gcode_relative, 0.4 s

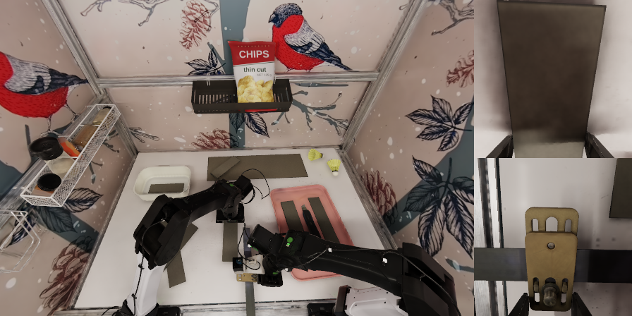R 108 -54 59, -8 31 -95, 100 0 -8, 33. L 323 42 21, 11 2 -99, 0 -100 -2, 56. Camera -62 18 811, 68 -1 -73, -2 -100 -1

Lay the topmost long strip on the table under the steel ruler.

T1 G91 G1 X0.0 Y0.0 Z0.0 A0.0 B0.0 C0.0 S18.8
T2 G91 G1 X0.4 Y0.0 Z0.7 A0.0 B0.0 C0.0 S43.9
